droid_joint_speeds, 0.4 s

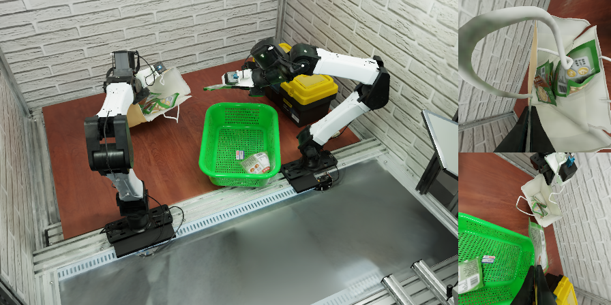R joints 66 51 63 -50 24 -40, 174 -94 307, 66 50 -56, 71 -17 69, 3. L joints -18 72 62 -25 2 60, 366 176 257, 77 -28 -58, -64 -31 -70, 2. Camera -738 326 1025, 64 -28 -71, -40 -92 0

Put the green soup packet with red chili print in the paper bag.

[-0.66, 0.29, 0.00, 0.38, -1.15, -0.70, 1.00, 0.00, 0.00, 0.00, 0.00, 0.00, 0.00, 1.00]
